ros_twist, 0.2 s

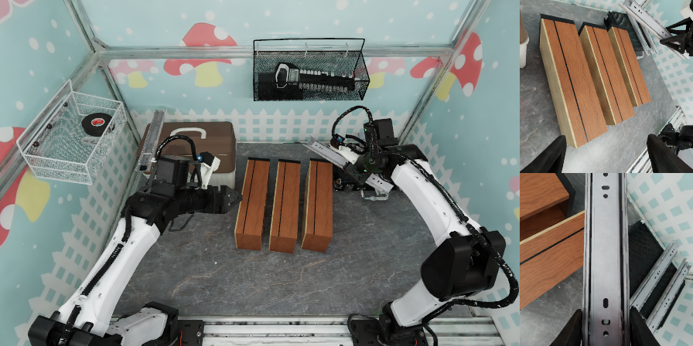R 424 -237 227, 58 9 -81, 65 -65 39, 41. L 281 137 262, 45 -67 -59, -40 -74 54, 72. Camera -127 57 873, 63 -1 -78, 0 -100 1

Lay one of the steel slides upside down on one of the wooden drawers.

right_twist: {linear: {x: -0.060, y: 0.120, z: 0.044}, angular: {x: -0.44, y: -0.37, z: 1.02}}
right_gripper: {position: 0.000}
left_twist: {linear: {x: 0.014, y: -0.001, z: 0.006}, angular: {x: -0.46, y: 0.29, z: -0.12}}
left_gripper: {position: 0.072}
